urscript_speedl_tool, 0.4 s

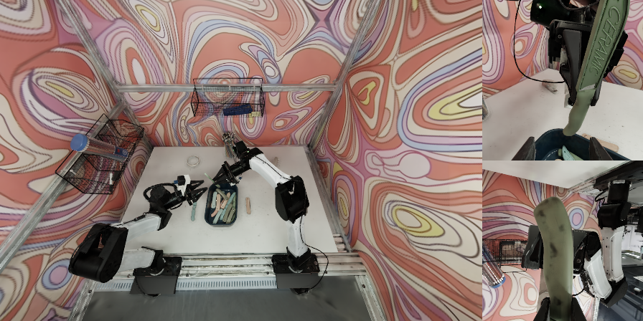R -121 655 418, -87 32 -37, 42 10 -90, 16. L -181 677 409, 87 -1 49, 49 -5 -87, 41. Camera 896, -1 77 64, 100 1 0

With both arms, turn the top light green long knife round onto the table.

speedl(in_tool([-0.019, -0.004, -0.015, 0.02, -0.12, 0.11]), a=5) # right
rq_move(255) # right
speedl(in_tool([0.010, 0.007, 0.015, -0.08, 0.12, 0.07]), a=5) # left
rq_move(141) # left
